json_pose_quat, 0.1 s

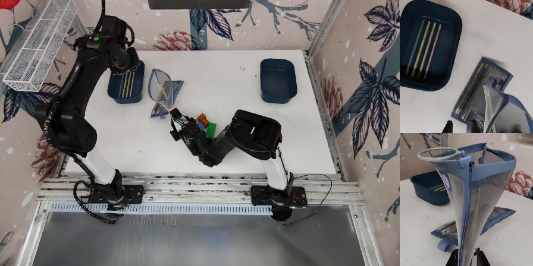R 290 92 121, 84 53 -11, 55 -83 14, 15. L 424 245 257, 54 0 -84, 28 -94 18, 15. Camera -198 -36 882, 47 3 -88, 1 -100 -2
{"right": {"position": [0.290, 0.092, 0.121], "rotation": [0.140, -0.699, -0.261, -0.651], "gripper": 0.015}, "left": {"position": [0.424, 0.245, 0.257], "rotation": [0.047, 0.946, 0.161, 0.276], "gripper": 0.015}}

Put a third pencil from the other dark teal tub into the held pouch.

{"right": {"rotation": [0.139, -0.699, -0.261, -0.651], "gripper": 0.000}, "left": {"position": [0.480, 0.283, 0.221], "rotation": [0.034, 0.955, 0.086, 0.282], "gripper": 0.016}}
